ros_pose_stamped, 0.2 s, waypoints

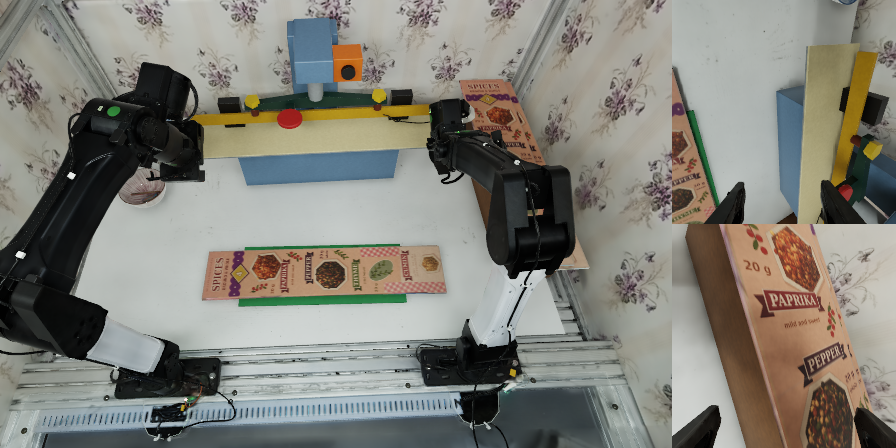R 449 -393 151, 43 -72 -54, -30 -68 67, 90. L 348 220 275, 50 -1 -86, 86 0 50, 49. Camera -145 -25 840, 52 -2 -86, -4 -100 0
right_pose: {position: {x: 0.4490, y: -0.3932, z: 0.1514}, orientation: {x: 0.877, y: -0.048, z: 0.266, w: 0.397}}
right_gripper: {position: 0.0896}
left_pose: {position: {x: 0.3478, y: 0.2198, z: 0.2754}, orientation: {x: 0.682, y: 0.683, z: 0.181, w: 0.189}}
left_gripper: {position: 0.0490}

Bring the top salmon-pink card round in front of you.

right_pose: {position: {x: 0.4489, y: -0.3964, z: 0.1568}, orientation: {x: 0.859, y: -0.029, z: 0.264, w: 0.438}}
left_pose: {position: {x: 0.3479, y: 0.2199, z: 0.2754}, orientation: {x: 0.682, y: 0.683, z: 0.181, w: 0.189}}
left_gripper: {position: 0.0493}
